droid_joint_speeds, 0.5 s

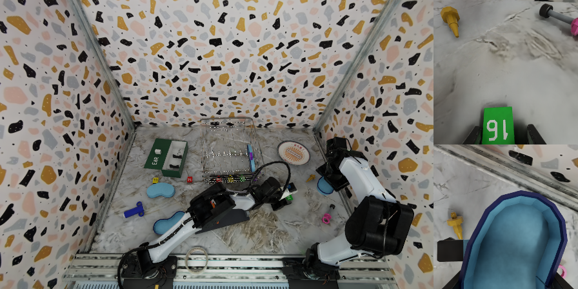R joints -13 91 73 -60 21 50, 302 -439 145, 13 -39 -91, -91 -41 5, 68. L joints -61 146 98 18 17 9, 280 -280 13, 17 -86 -48, -98 -19 0, 39. Camera -110 67 870, 64 -1 -77, 1 -100 2

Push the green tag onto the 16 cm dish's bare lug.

[0.00, 0.00, 0.00, 0.00, 0.00, 0.00, 0.41, 0.00, 0.00, 0.00, -0.01, 0.00, 0.00, 0.84]
